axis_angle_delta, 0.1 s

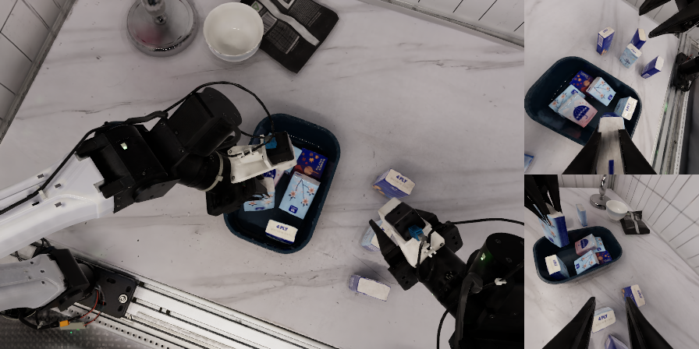R 268 -155 165, 52 62 -58, 83 -52 20, 38. L 249 40 150, 14 -65 -75, -86 -45 23, 18. Camera 145 0 751, 20 7 -98, 34 -94 0

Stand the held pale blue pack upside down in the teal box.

right position: 1.0 0.7 0.7; rotation: -0.20 -0.94 0.28 16.3; gripper: 4.4
left position: 1.4 -1.3 1.6; rotation: -0.63 0.71 0.31 14.6; gripper: 1.4
